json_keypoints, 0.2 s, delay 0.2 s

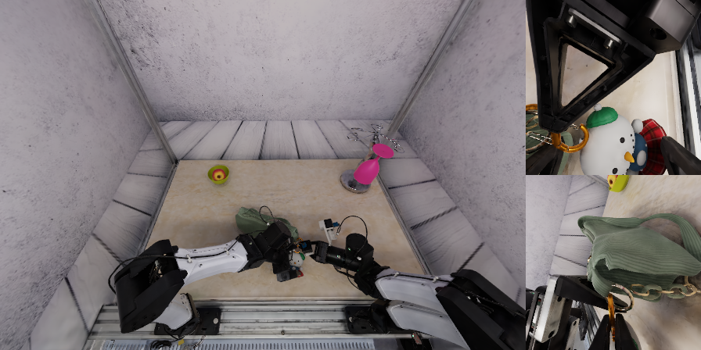R 207 -80 110, 41 87 -28, 27 -41 -87, 3. L 168 -48 91, 7 -67 -74, -100 -8 -3, 86. Camera -60 59 803, 66 0 -75, -1 -100 -1
{"right": {"points": [158.1, -184.4, 143.6, 204.3, -75.6, 119.6, 210.4, -85.1, 99.5]}, "left": {"points": [159.1, 32.2, 179.6, 115.3, -52.3, 89.4, 220.5, -43.7, 92.1]}}

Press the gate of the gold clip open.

{"right": {"points": [152.1, -190.5, 135.8, 197.4, -82.6, 107.7, 202.4, -91.1, 90.3]}, "left": {"points": [161.2, 38.7, 175.4, 114.2, -44.1, 85.3, 219.5, -36.7, 85.3]}}
